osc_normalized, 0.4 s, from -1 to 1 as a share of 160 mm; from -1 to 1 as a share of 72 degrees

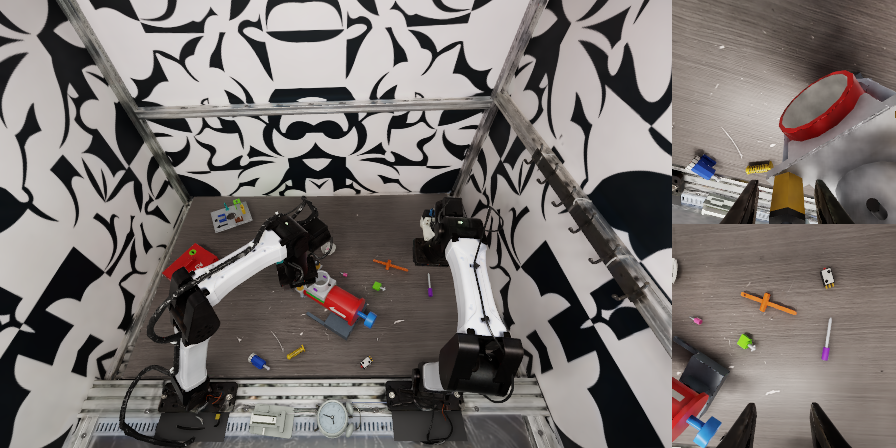R 301 -314 216, 33 9 -94, 0 -100 -10, 36. L 256 32 150, -2 3 -100, 28 -96 -4, 38. Camera -133 -87 921, 62 1 -78, 0 -100 -2

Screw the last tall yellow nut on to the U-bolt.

[0.000, 0.000, 0.000, 0.000, 0.000, 0.000, 0.21, 0.000, 0.003, 0.001, -0.002, 0.000, 0.000, 0.15]
